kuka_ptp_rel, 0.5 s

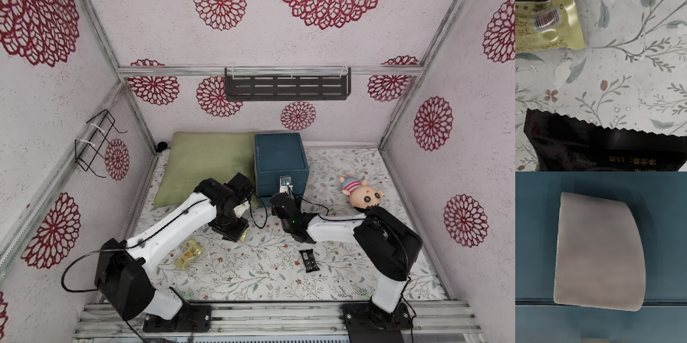R joints 47 106 54 19 39 23, 392 -39 120, 91 4 -42, 5 -100 1, 21. L joints -38 85 75 -75 2 -9, 209 136 172, 6 -9 -99, -49 -87 5, 40. Camera -128 58 885, 64 0 -77, -1 -100 -1

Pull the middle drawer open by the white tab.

R: PTP_REL {A1 0.02, A2 0.02, A3 -0.07, A4 0.13, A5 -0.13, A6 -0.30}
R: GRIP(10.8)
L: GRIP(37.8)
